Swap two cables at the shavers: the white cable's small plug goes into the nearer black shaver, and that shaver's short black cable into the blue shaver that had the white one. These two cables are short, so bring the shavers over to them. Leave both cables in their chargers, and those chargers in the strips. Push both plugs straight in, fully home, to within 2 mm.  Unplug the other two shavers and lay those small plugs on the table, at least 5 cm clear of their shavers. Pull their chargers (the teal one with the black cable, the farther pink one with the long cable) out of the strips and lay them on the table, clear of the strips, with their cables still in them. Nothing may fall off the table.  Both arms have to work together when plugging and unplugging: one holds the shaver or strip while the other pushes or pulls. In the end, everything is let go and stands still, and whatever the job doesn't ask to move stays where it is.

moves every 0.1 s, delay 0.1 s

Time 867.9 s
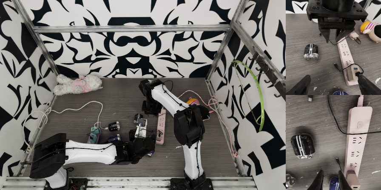C551 R514700371502600499599497488026 L506691343530549582595489472077

R501484486500485504500 L507512476497500500500
R502489484499483504500 L506522477496500501500
R501487489501486504500 L504521482497499501500
R501490489501486504500 L503528482497500503500
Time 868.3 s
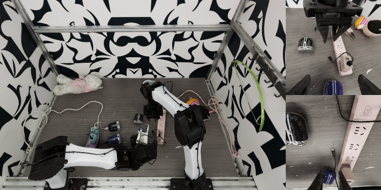C551 R515702363503599487600497502026 L509694335534550579594485469077

R500492491502486504500 L501531484497500504500
R500496489501486504500 L500533485498500505500
R498491495503489504500 L500528488498500504500
R497491500504491504500 L499525492499499504500
